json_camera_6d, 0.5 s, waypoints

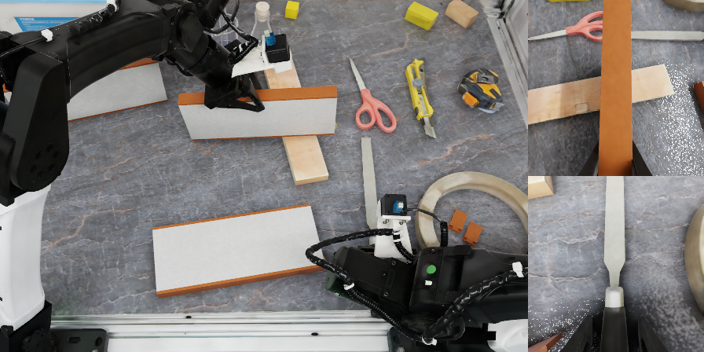R 179 129 752, 2 -15 99, 100 5 -1, 40. L -12 -125 786, 61 39 69, -1 87 -49, 22. Camera 727, 2 -50 -87
{"right": {"position": [0.179, 0.129, 0.752], "rotation": [0.050, -0.988, -0.146, 0.999, 0.052, -0.011], "gripper": 0.040}, "left": {"position": [-0.012, -0.125, 0.786], "rotation": [0.789, -0.294, -0.539, -0.006, 0.874, -0.486], "gripper": 0.022}}

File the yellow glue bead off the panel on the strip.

{"right": {"position": [0.177, 0.127, 0.751], "rotation": [0.057, -0.987, -0.150, 0.998, 0.059, -0.006], "gripper": 0.000}, "left": {"position": [-0.023, -0.104, 0.804], "rotation": [0.830, -0.313, -0.461, 0.012, 0.837, -0.547], "gripper": 0.000}}
